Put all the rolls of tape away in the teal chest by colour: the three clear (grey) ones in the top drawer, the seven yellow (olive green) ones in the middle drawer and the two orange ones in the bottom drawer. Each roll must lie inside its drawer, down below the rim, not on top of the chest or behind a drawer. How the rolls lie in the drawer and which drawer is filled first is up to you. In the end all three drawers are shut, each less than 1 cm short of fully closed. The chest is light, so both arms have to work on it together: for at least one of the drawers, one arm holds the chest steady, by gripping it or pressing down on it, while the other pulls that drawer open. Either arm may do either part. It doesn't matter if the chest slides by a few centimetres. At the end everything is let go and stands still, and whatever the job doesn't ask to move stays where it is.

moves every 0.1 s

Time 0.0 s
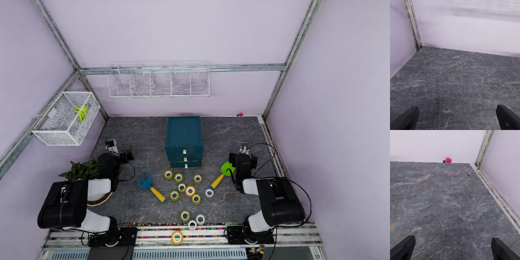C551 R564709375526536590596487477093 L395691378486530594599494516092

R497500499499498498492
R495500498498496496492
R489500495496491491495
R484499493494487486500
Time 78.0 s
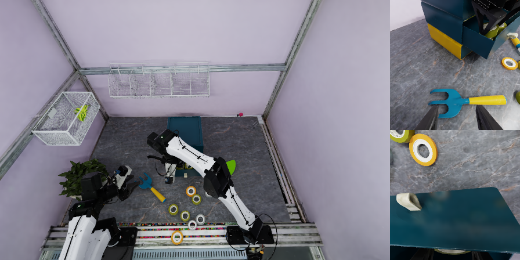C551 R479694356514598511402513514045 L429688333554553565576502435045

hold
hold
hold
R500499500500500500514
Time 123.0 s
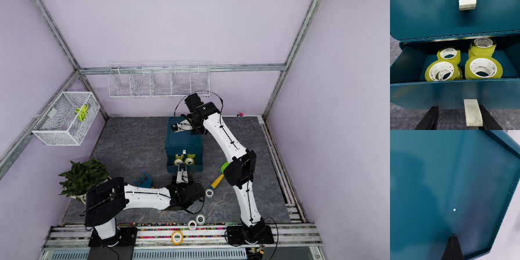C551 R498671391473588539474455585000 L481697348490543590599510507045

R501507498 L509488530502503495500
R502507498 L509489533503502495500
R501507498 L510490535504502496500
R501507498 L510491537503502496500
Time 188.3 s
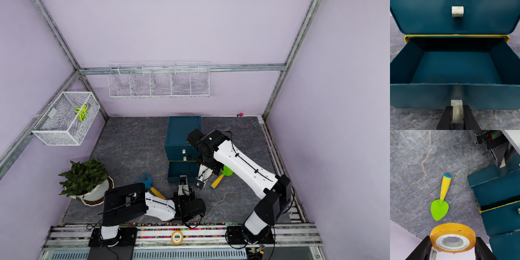C551 R520676341507599512410501543053 L483713339496540592600501504013

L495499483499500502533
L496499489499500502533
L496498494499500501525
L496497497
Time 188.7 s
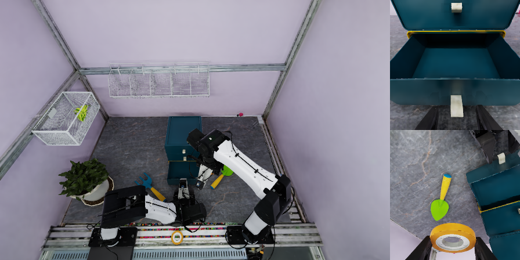C551 R520676341507599512410501543053 L484713335496540591600501504045

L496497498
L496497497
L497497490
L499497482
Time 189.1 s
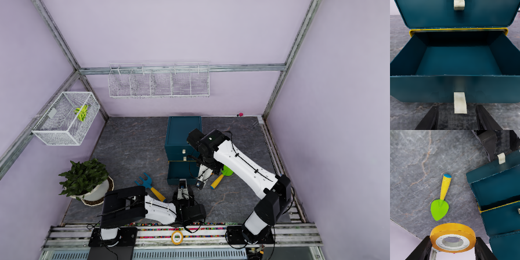C551 R520676341507599512410501543053 L483714334495541591600503504045

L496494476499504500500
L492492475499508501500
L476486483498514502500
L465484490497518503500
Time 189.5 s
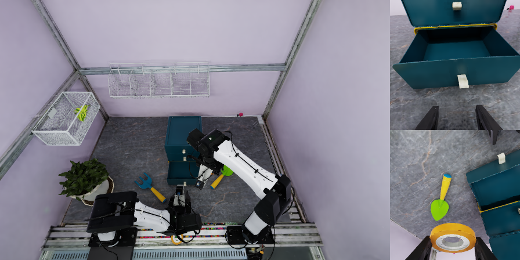C551 R520676341507599512410501543053 L481712326502542591600503496045

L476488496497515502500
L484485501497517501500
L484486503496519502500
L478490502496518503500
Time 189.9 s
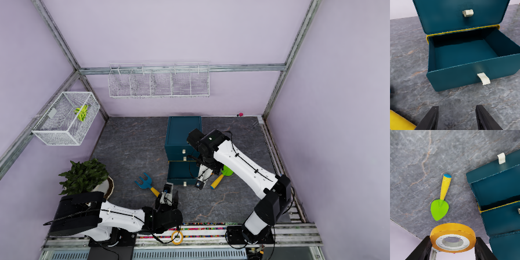C551 R520676341507599512410501543053 L468706326516546588598505480045

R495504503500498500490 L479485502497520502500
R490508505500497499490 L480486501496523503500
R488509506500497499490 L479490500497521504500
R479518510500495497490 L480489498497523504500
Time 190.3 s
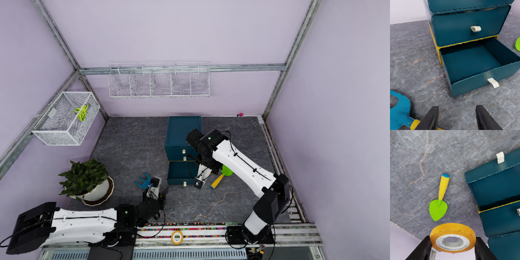C551 R518678342507599512410501543053 L458697329530545584594500466045

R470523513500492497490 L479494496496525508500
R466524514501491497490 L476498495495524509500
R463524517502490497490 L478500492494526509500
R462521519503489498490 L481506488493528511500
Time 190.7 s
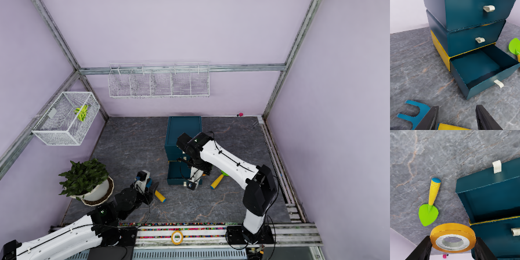C551 R511686345511599510407507537053 L449690332539544581590499457045

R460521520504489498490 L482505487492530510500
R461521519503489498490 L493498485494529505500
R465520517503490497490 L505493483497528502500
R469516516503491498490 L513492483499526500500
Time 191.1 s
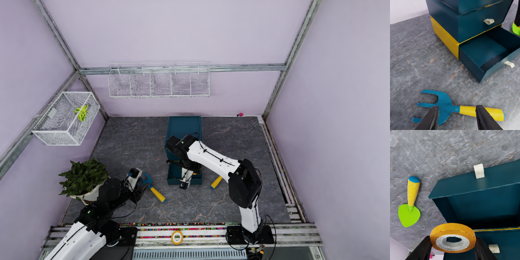C551 R499694350513598513404509528053 L438693332545556570583502444045

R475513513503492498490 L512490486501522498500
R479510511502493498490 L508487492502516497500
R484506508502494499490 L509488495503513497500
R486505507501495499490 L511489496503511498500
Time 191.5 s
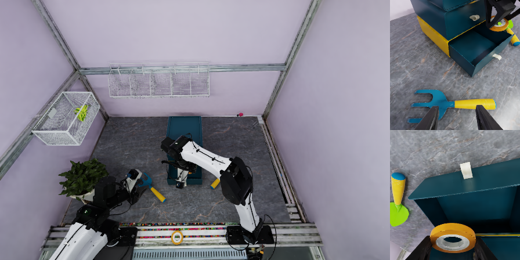C551 R494697353514598515404510524053 L439692330552557564577501436045

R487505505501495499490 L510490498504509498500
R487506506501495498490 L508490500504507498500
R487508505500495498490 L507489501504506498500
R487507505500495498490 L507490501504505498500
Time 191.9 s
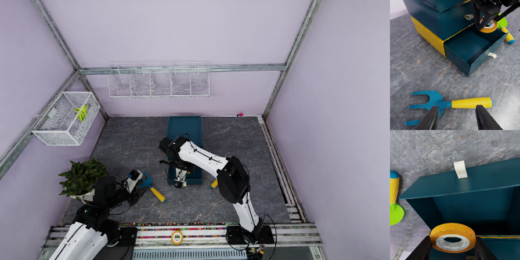C551 R492699354515598516403511523053 L440692329555557561574501433045

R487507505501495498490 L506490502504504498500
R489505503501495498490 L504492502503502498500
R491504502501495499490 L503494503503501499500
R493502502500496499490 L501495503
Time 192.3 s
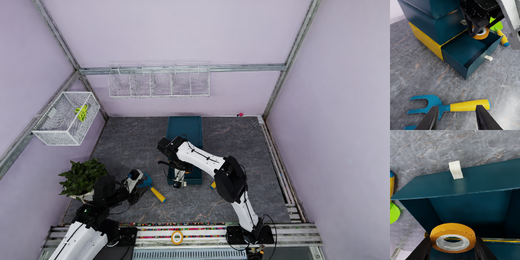C551 R490700355515597516403512521053 L441690329557555561572501431045

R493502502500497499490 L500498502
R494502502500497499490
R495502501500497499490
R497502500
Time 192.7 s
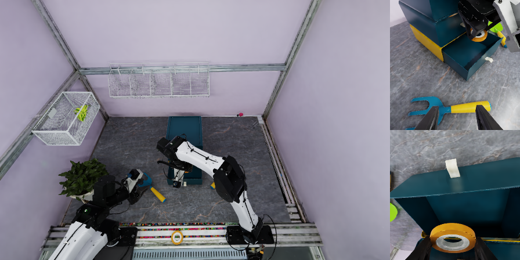C551 R489700355515597517403512519053 L441689330557554562572502431045

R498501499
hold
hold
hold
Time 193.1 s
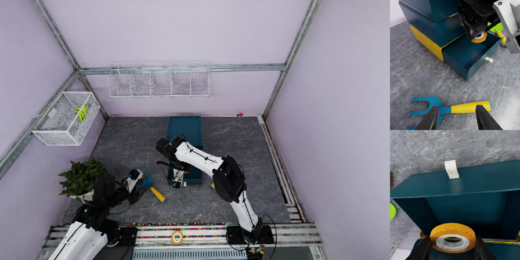C551 R488700355515597517402512518053 L441689330557554562572502431045

hold
R499508500
R498515499499500499490
R498526500
R499535501
R500530500
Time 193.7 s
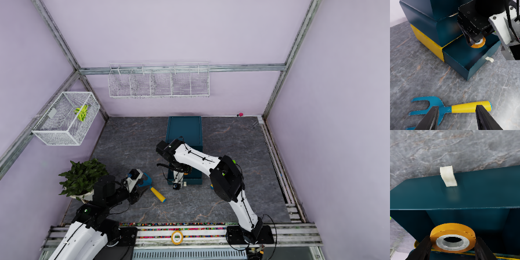C551 R488706355517597516402514517053 L441689330557554562573502431045

R499526502
R498522504
R500522503
R501521503
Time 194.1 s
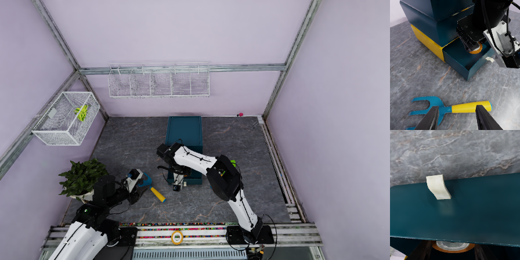C551 R487711356516597517402513517053 L441689330557554562573502431045

R502519502
R502516503
R503516502
R503516502
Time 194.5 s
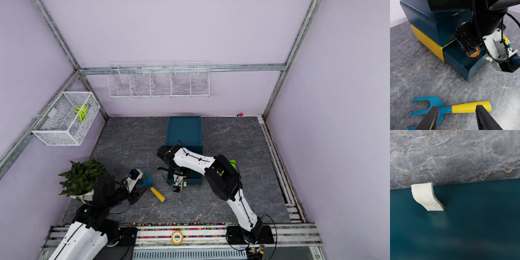C551 R487715356515597517402513517053 L441689330557554562573502431045

R504516501
R504515501
R504512501
R504509500
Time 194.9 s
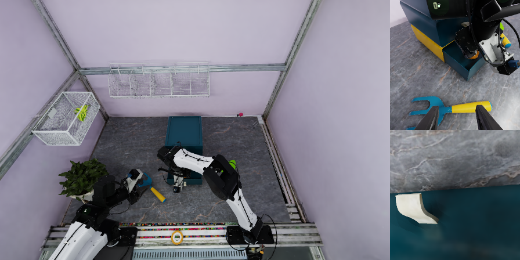C551 R486718357515597517402512517053 L441689330557554562573502431045

R504507500
R505506499
R505506499
R505506499
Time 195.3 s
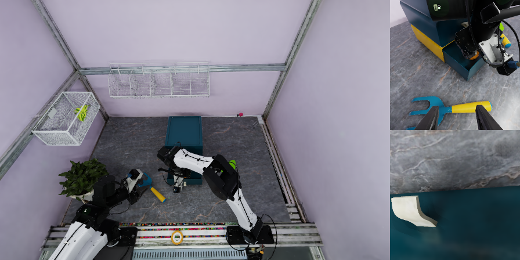C551 R486718357515597517402512517053 L441689330557554562573502431045

R504505499
R503503500
R502502501
hold
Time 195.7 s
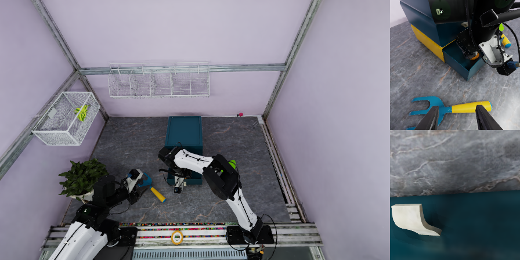C551 R487720356516597517402513517053 L441689330557554562573502431045

hold
hold
hold
R500500500499500500514
R500500500499500500509
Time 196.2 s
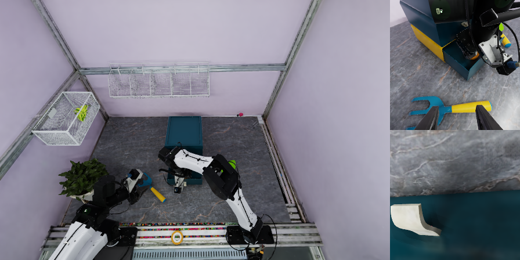C551 R487720356516597517402513517058 L441689330557554562573502431045

R500500500499500500508
hold
hold
hold
R501490500
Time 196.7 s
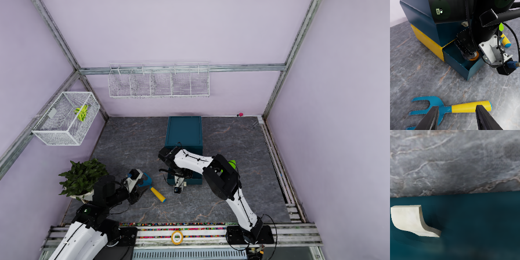C551 R487720356516597516402513517062 L441689330557554562573502431045

R500481499
R499465498
R498453497
R498448490502502505529
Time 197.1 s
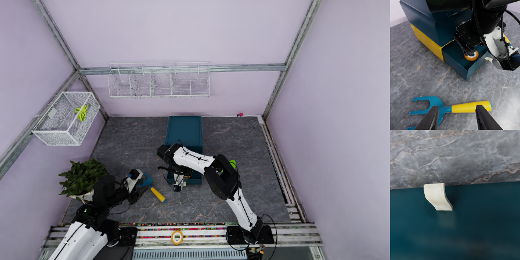C551 R487714356518597515403515517068 L441689330557554562573502431045

R499447481503503508529
R499457467503506510516
R499469456503508510500
R497483448502508509500
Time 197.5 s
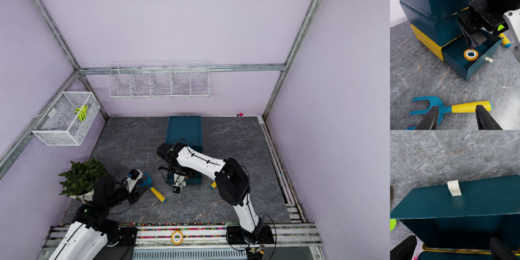C551 R489703348512598516403508521090 L441689330557554562573502431045

R493493448501509508500
R490495452502511509500
R489494454502512510500
R490492467503511509500
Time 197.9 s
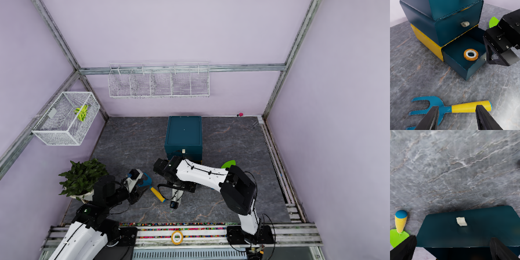C551 R489705332511598514404507526090 L441689330557554562573502431045

R490493467502511508500
R489495465501512508500
R490499456500513507500
R491496464500510507500
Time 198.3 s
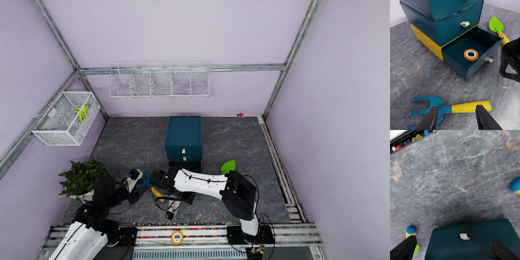C551 R487707321510599513406505534090 L441689330557554562573502431045

R491497465500511507500
R491498464500513508500
R491501457499514508500
R492499464499511507500
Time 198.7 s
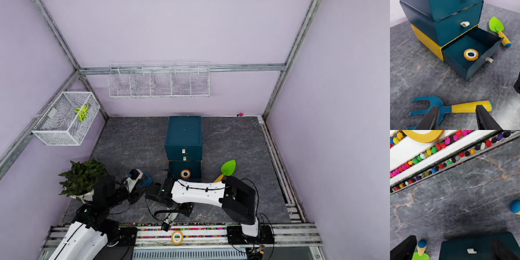C551 R486709312510599512409504541090 L441689330557554562573502431045

R491499464499512507500
R491500463498513508500
R491504457498515507500
R492502463498511507500
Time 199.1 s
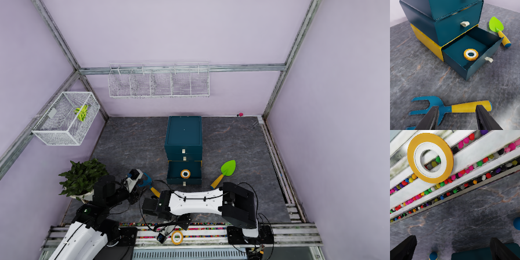C551 R485712299509599509413503549090 L441689330557554562573502431045

R491503464497512507500
R492506463497514506500
R493507463497513505500
R493512462497512505500
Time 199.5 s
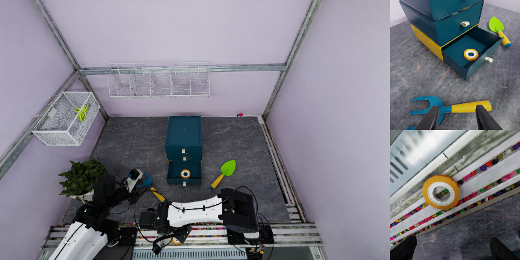C551 R483713289506600507418501557090 L441690330557554562573502431045

R494516468496512504500
R496516475497512503500
R495516482497510504500
R495514486498508504500
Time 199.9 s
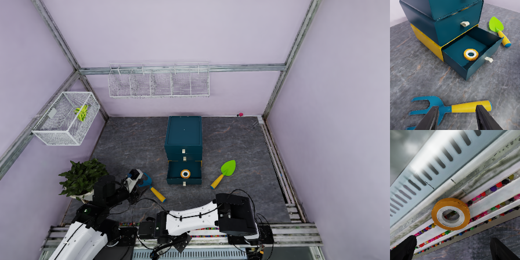C551 R484718283506600504423502564090 L441690330557554562573502431045

R495514489498506504500
R495511490498505504500
R496510491498503503500
R496509492499502503500
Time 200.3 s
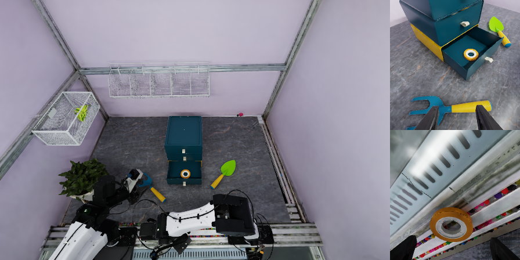C551 R484722282506600503426502567090 L441690330557554562573502431045

R497510493499501503500
R498510493
R498508493
R496505493499501503500
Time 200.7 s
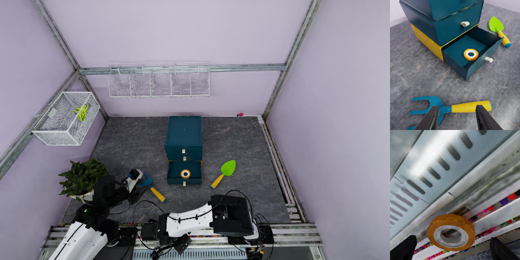C551 R484725282505600503426502567090 L441690330557554562573502431045

R496502493499501503500
R497501493
R498501493
R498501493
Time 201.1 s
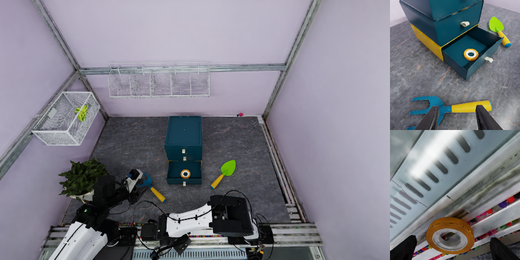C551 R483725281504600503426501567090 L441690330557554562573502431045

R499500494
R498499496
R499498498
R499498500
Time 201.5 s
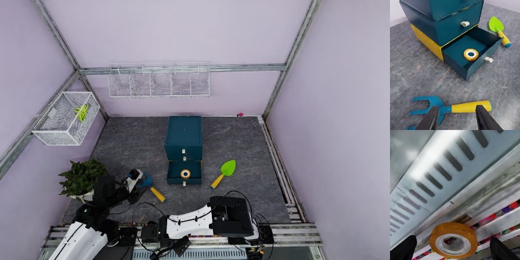C551 R483726280504600502426501568090 L441690330557554562573502431045

R499498500
R500498500
R500498500
R500498500
R500498500
R500498500
R500498500
hold
R499498500
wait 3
R499491500
R499482499
R498467498
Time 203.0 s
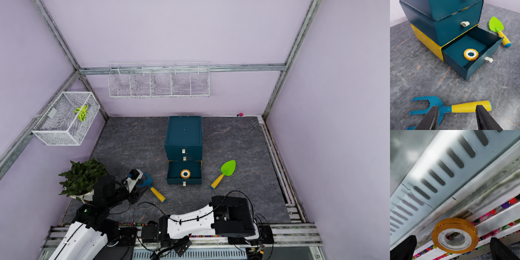C551 R484725280504600502427501568090 L441690330557554562573502431045

R496454497
R496452498
R501456499
R505474500501501496500
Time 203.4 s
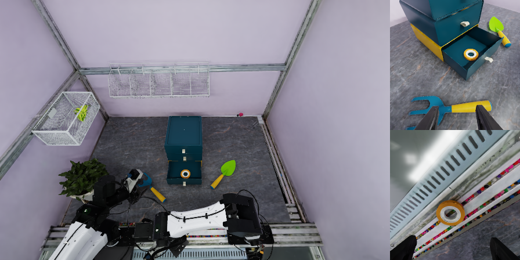C551 R480709279499600501426498567090 L441690330557554562573502431045

R508488501501501495500
R507497501501501496500
R504498502
R500498501
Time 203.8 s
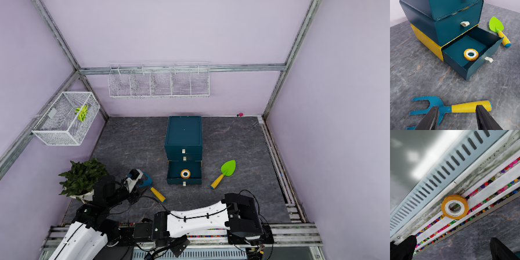C551 R482708279503600502426501567090 L441690330557554562573502431045

R500499501
R498498501
R498499501
R498500501
